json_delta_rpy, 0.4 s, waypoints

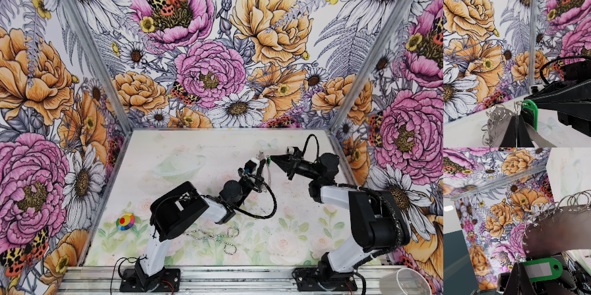R 361 -140 234, 38 93 4, -26 15 -95, 1. L 351 -100 220, 74 -62 24, -64 -77 0, 2. Camera -138 58 886, 65 0 -76, 0 -100 0

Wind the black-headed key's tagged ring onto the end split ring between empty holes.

{"right": {"position": {"x": -1.0, "y": 2.0, "z": -7.2}, "rotation": {"roll": 0.4, "pitch": 1.8, "yaw": 0.4}, "grip": 0.00}, "left": {"position": {"x": -0.4, "y": 1.0, "z": 1.0}, "rotation": {"roll": -1.1, "pitch": -1.6, "yaw": 0.0}, "grip": 0.00}}
